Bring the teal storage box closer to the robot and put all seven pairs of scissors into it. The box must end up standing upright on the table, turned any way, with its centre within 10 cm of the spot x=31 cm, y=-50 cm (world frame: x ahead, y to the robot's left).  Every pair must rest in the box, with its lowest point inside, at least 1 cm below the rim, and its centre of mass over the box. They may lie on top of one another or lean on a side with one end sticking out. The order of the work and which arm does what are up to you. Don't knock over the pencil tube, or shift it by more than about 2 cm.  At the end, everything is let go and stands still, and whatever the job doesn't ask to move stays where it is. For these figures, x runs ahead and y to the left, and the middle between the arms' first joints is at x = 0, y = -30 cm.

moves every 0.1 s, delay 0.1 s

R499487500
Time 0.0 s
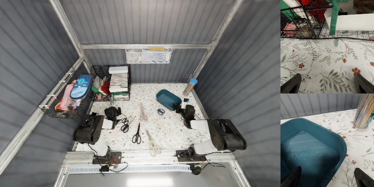C551 R593683364505543590599509491090 L432693360470547583595519524091

R498474500
R491458502490496492479
R484445506483493484479
R474455506473488477477
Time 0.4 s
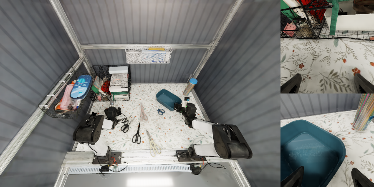C551 R592671367504546589600504493070 L432693360470547583595519524091

R471483496462485472488
R472518487452482469483
R474534483448480468489
R476535481449477470492
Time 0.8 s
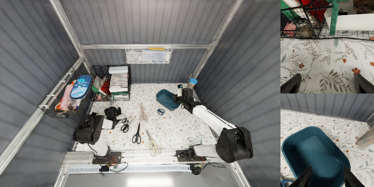C551 R578663373505574567596478518047 L432693360470547583595519524091

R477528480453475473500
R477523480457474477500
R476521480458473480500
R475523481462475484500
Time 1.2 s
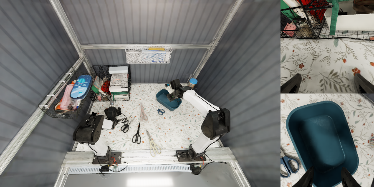C551 R568668375509593536582472550046 L432693360470547583595519524091

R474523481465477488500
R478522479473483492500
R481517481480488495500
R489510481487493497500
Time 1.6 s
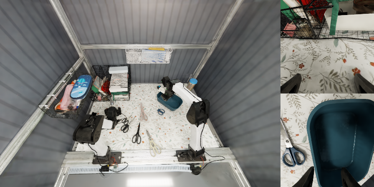C551 R561675374513598518571478567046 L432693360470547583595519524091

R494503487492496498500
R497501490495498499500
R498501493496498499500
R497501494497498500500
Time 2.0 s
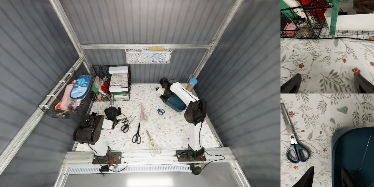C551 R561675372514598514569480569046 L432693360470547583595519524091

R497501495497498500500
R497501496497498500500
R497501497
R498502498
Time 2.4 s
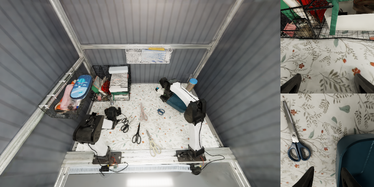C551 R560675371513598512568482571046 L432693360470547583595519524091

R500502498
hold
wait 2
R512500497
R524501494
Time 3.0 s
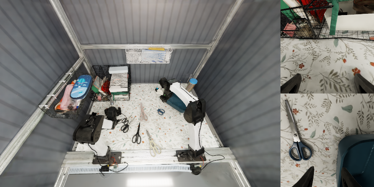C551 R560676371513598511568483572046 L432693360470547583595519524091

R542500488501498500500
R557491488504497501500
R558482492508495502500
R550480497510494502500
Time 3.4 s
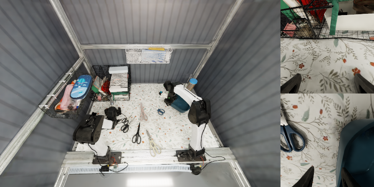C551 R578680363515599505567486573046 L432693360470547583595519524091

R535486500508493501500
R524491500506494501500
R512493502505496501500
R506491501505497501500
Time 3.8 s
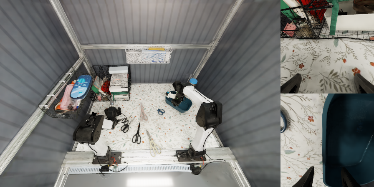C551 R585680362514599507563485576046 L432693360470547583595519524091

R503488502506499501500
R502488502506500501500
R502488502505500501500
R503489501505500501500
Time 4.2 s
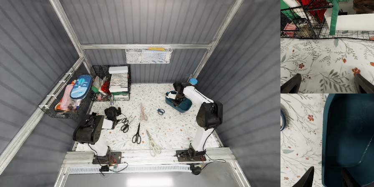C551 R585679363514599509562484577046 L432693360470547583595519524091

R503490501504501501500
R502493501
R501498501
hold
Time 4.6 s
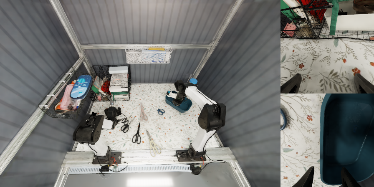C551 R586676363513598513563482576046 L432693360470547583595519524091

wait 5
R496510502
R492519503499503500500
R490528504499503500500
R490534504499503500500
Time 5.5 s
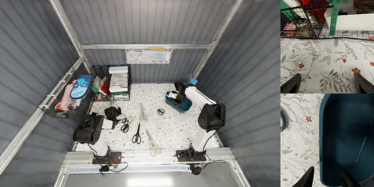C551 R585678364513598513564482574046 L432693360470547583595519524091

R491535503
R493531504
R495524505
R496520505
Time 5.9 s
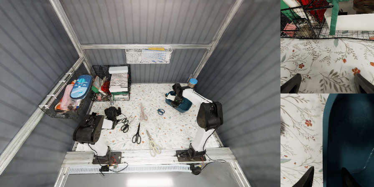C551 R584686364513598513565482574046 L432693360470547583595519524091

R496516503
R496513501
R496511500
R496511499
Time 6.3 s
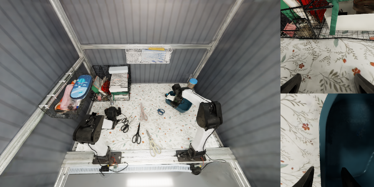C551 R584687365513598514565481573046 L432693360470547583595519524091

R497511498497500499500
R497511498497500499500
R497509498
R499505499
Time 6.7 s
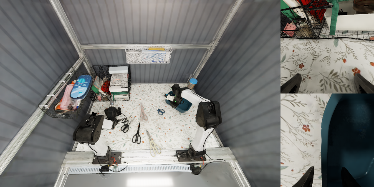C551 R583690364513598512565482574046 L432693360470547583595519524091

hold
hold
hold
R501500500500500500460
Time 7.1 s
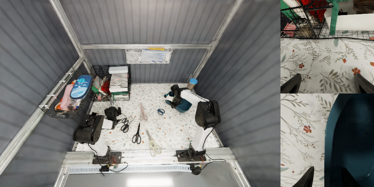C551 R583690364513598512565483574046 L432693360470547583595519524091

R501500500500500500460
R501500500500500500475
R501500500500500500495
hold
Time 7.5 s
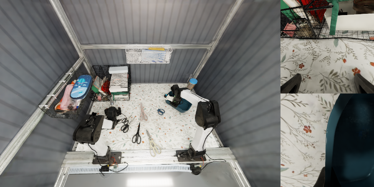C551 R583690364513598512565483574004 L432693360470547583595519524091

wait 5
R500489500
R500477499
R499469490500498500496
R498462482501496500496
R495464463502485501496
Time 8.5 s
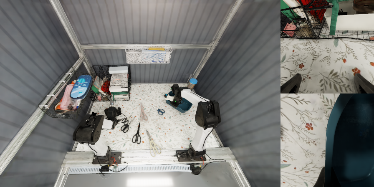C551 R583687361513599509564485575004 L432693360470547583595519524091

R492465446502474501496
R489473439502462502496
R488480445502455502496
R488487451503451502496
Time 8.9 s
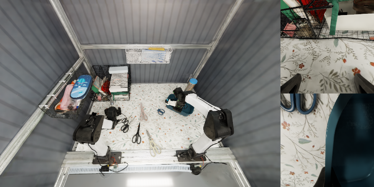C551 R581682340509599509537488592004 L432693360470547583595519524091

R489490454504449502496
R488491455505448503496
R487491455506448503496
R486495456507454503496
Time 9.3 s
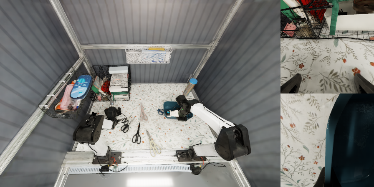C551 R579682325503599511497489599004 L432693360470547583595519524091

R486499455506459503496
R488501461505470503496
R489502467504479503496
R491502476503487503496
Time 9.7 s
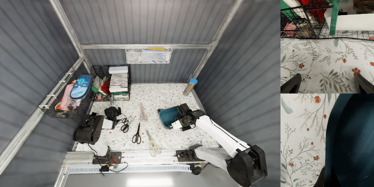C551 R576684310498599515464485592004 L432693360470547583595519524091

R492502481502493503496
R494499489502496503496
R495496495502498503496
R495494499503499503496
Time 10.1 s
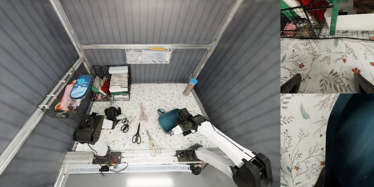C551 R575686306497599515460485590004 L432693360470547583595519524091

R495495500502499503496
R495495500502499503496
R496495500502499503496
R496495500502499502496
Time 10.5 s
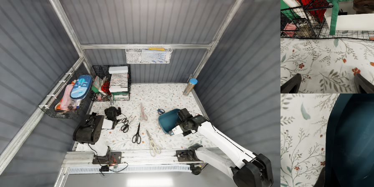C551 R575685306496599516460484590004 L432693360470547583595519524091

R497496500
R498498500
hold
hold
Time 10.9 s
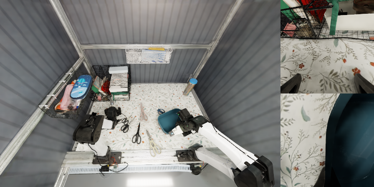C551 R574685306495598516459483590004 L432693360470547583595519524091

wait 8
R500507501
R500515501
R500519501
R500522499
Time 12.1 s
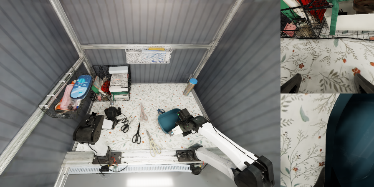C551 R574687306495598517459482590004 L432693360470547583595519524091

R500516500
R500511501
R500508501500500500540
R501508499500500500540
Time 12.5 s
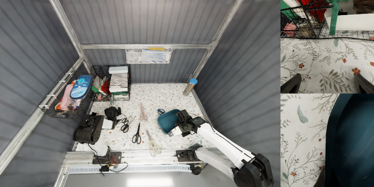C551 R574688307494598518460481589017 L432693360470547583595519524091

R501508497499500499528
R502509495
R503508494
R502505496
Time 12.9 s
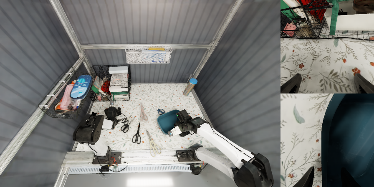C551 R573689307494598518460481589045 L432693360470547583595519524091

R502503497
R501501499
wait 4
R501489500
R501478500
R495457499
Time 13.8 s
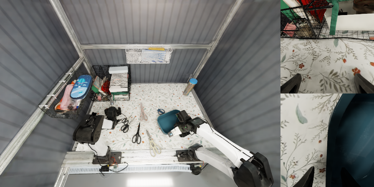C551 R574689306495598517459483590045 L432693360470547583595519524091

R490440498
R473442490500504502500
R462452481497510501500
R455474474494524502500
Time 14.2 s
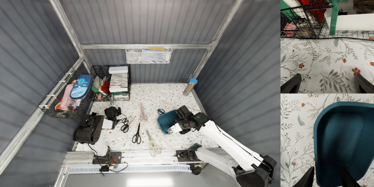C551 R561670305491597520458478588045 L432693360470547583595519524091

R454487476493539504500
R460495483494550505500
R463494489497556507500
R464493494498557509500
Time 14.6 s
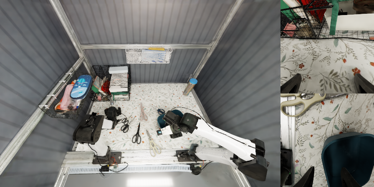C551 R549670298495599515487485598045 L432693360470547583595519524091

R464493495499556510500
R463494495499556510500
R461494496499555510500
R458498497500555511500
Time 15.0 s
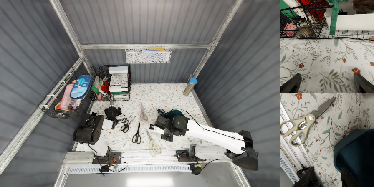C551 R538670293499599513542489590045 L432693360470547583595519524091

R457502497500554511500
R458511497501552511500
R459518498501550511500
R465524501501542511500
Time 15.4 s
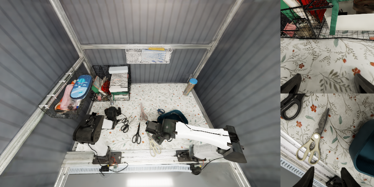C551 R529675290500599512575492566045 L432693360470547583595519524091

R469528503502536510500
R478526504502525508500
R484524504503516506500
R488514505503509505500
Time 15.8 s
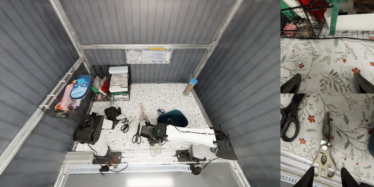C551 R524685288499599512591496541045 L432693360470547583595519524091

R490505506503505504500
R492500506503503503500
R495500506503502502500
R496500506503501501500
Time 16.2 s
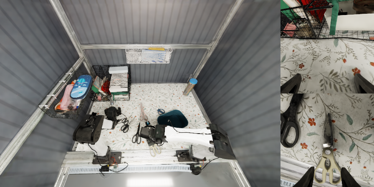C551 R522686288497599513592498539045 L432693360470547583595519524091

R497500505
R498500504
R499499503
R499499502
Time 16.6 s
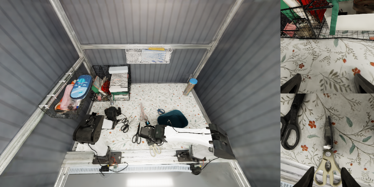C551 R522686289497599515592497538045 L432693360470547583595519524091

hold
hold
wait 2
R499509500
R499519500500498500500
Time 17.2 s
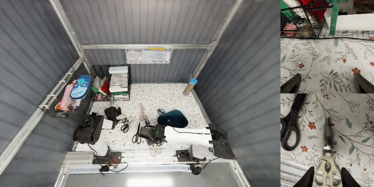C551 R521687290496599515593498538045 L432693360470547583595519524091

R500528500
R502532499
R499527500
R497522501
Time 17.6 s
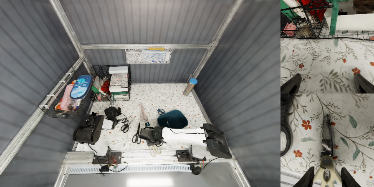C551 R522695289498599515592496538045 L432693360470547583595519524091

R496516501500498502500
R498513500
R499509500
R501506500
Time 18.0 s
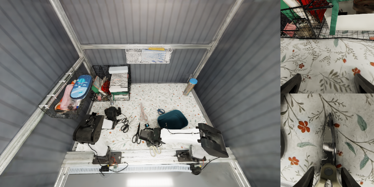C551 R521699290496599515592498538045 L432693360470547583595519524091

R502504500
R503503499
R504503499
R504503499
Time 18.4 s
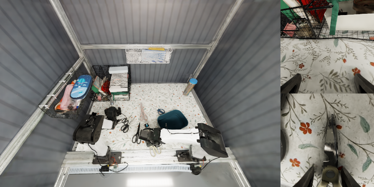C551 R520699290495599516592498538045 L432693360470547583595519524091

R504503499
R502501499
R501501499
hold
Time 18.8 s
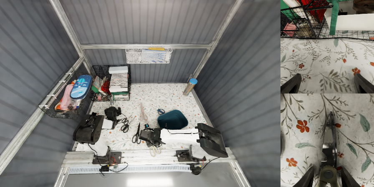C551 R521700290496599515592497540045 L432693360470547583595519524091

hold
R500500499499500500460
R501500499499500500460
R501500499499500500473
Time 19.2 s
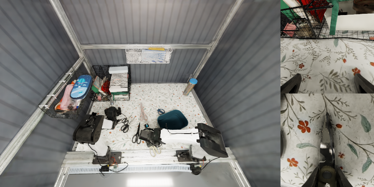C551 R521700290496599515592498540028 L432693360470547583595519524091

R502500499499500500472
R502500499499500500472
R502500499
R502500499
R502500499
hold
R501487499
R501474499
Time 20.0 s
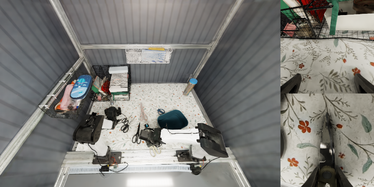C551 R522700289496599514592498540028 L432693360470547583595519524091

R503450502500497500490
R501427507501494502490
R510423520501481503490
R525433528501469500490
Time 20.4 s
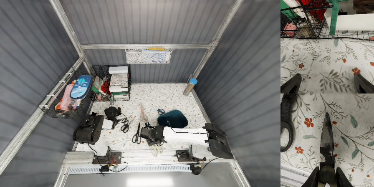C551 R523682293492599513588501548028 L432693360470547583595519524091

R541459532500459496490
R542476531500451494490
R538485530500445497490
R534489529501441500490
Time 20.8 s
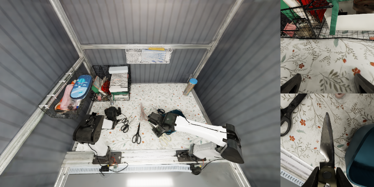C551 R537676305493599508564498577028 L432693360470547583595519524091

R533492529501440502490
R532494529502440503490
R534496532502441504490
R536498535503442505490
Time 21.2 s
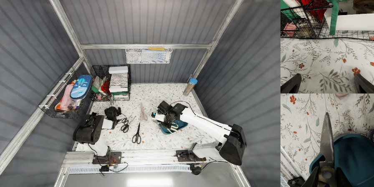C551 R550676317489599503520499598028 L432693360470547583595519524091

R533500535502452504490
R528500534503460504490
R519497528503472505490
R513496522503481504490
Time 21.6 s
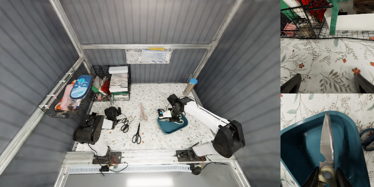C551 R560678326487599499490499600029 L432693360470547583595519524091

R504494514502488503490
R499493509502492503490
R496492506502495503490
R495492505501497502490
